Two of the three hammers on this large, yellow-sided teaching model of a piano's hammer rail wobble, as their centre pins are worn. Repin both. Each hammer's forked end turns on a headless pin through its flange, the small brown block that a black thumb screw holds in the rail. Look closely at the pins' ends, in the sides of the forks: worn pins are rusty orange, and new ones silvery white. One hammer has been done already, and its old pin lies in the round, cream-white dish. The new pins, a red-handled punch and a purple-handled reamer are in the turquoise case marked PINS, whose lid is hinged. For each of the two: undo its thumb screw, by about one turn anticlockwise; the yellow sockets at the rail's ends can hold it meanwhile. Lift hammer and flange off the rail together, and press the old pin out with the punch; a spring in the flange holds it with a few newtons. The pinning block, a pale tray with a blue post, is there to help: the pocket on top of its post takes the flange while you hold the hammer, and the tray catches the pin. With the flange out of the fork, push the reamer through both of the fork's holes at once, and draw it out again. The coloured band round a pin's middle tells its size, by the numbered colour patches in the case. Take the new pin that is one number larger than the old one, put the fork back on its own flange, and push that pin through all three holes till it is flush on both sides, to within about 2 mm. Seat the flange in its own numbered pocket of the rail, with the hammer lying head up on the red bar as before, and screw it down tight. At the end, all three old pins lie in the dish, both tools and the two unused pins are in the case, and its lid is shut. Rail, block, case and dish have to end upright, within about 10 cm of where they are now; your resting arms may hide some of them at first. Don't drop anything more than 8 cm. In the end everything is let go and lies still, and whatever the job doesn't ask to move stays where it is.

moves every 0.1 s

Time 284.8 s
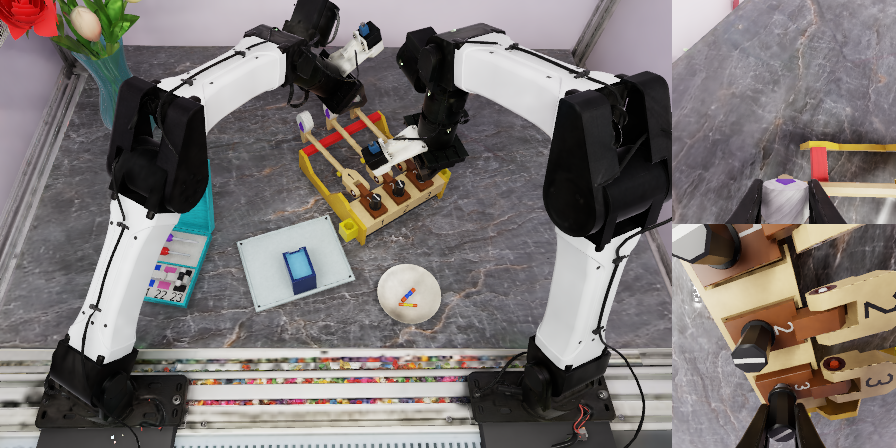C559 R539657370502600501466500594016 L511654412557573538555500417029

R497481495498463502500
R497481494498465502500
R496479494498466502500
R496479495499471502500
R496477497499476503500
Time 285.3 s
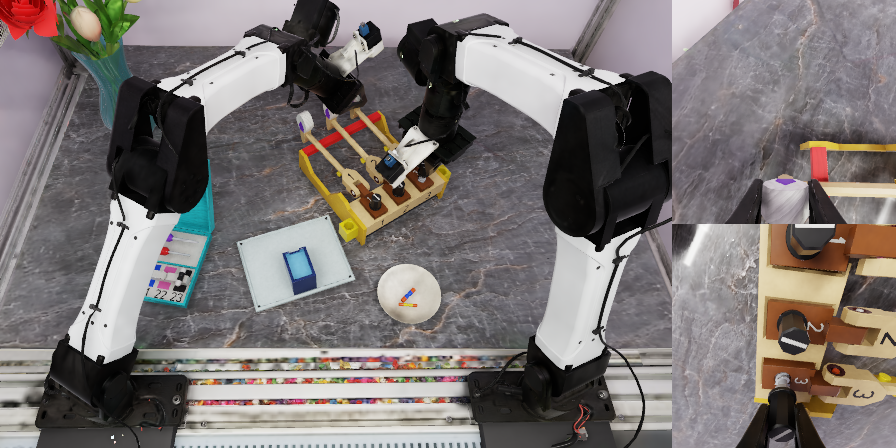C559 R539654370502600501435501576016 L511654412557573538555500417029

R496480496499484503500
R496483496499490503500
R495487496500495504500
R494488497500498504500
R494488497500499504500
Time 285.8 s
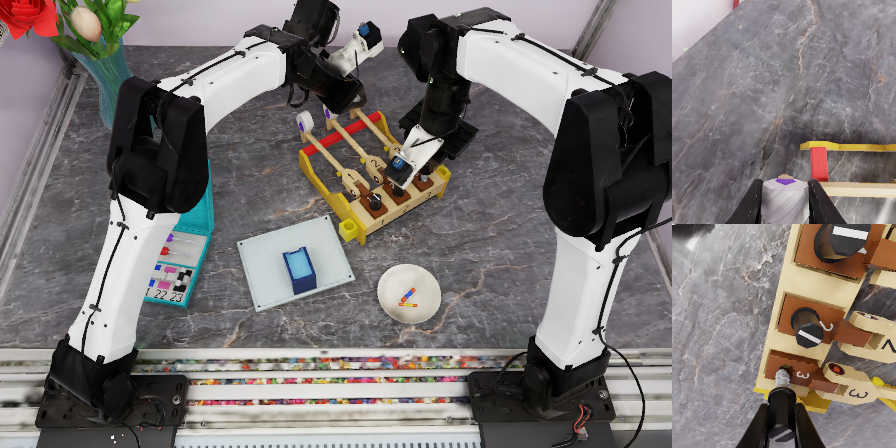C559 R539652370503600501425502566016 L511654412557573538555500417029

R494488497500499504500
R494489497500500504500
R494491499501500504500
R494492500501500504500
R494494501501500504500
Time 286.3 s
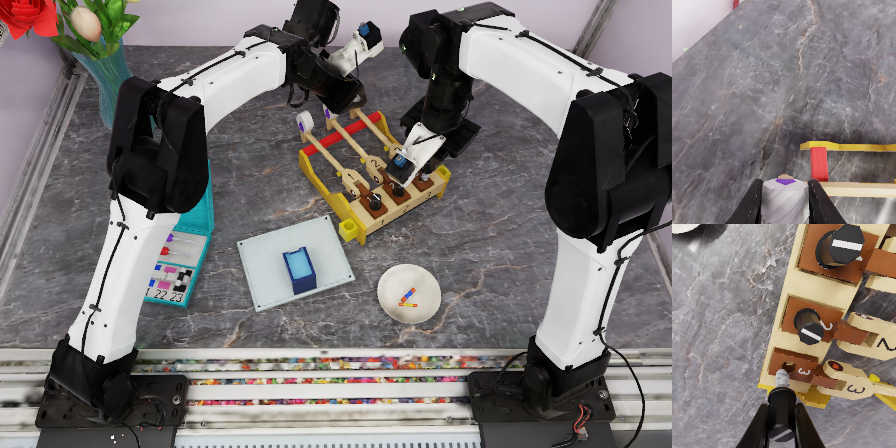C559 R539650369502600500425502566016 L511654412557573538555500417029

R495497501501500503500
R497500500
R498501500
hold
R500502501
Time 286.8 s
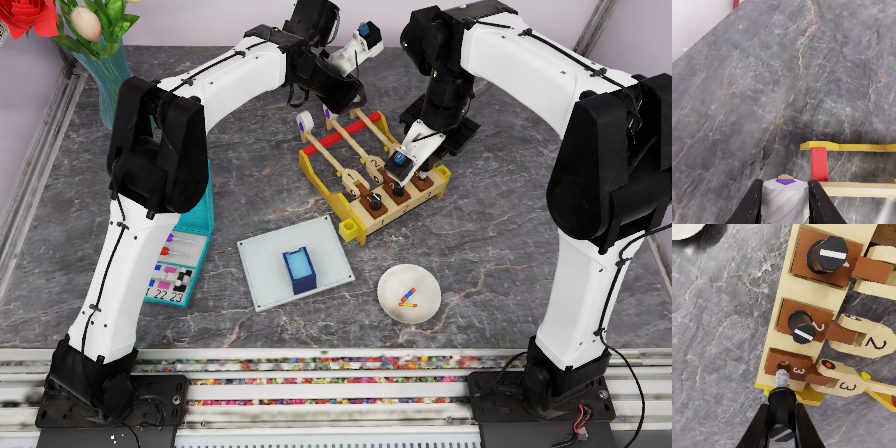C559 R538649369500600501425500566016 L511654412557573538555500417029

R500502501
hold
hold
R501502499
R501502499
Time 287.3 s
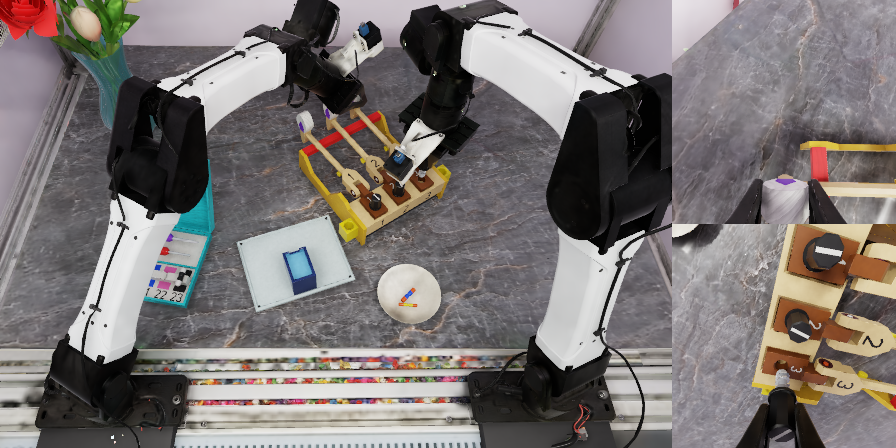C559 R538649369500600502425499566016 L511654412557573538555500417029

R501502499
hold
hold
R503501501500507500500 L500500500500500500518
R505501502500513500500 L500501500500500500518
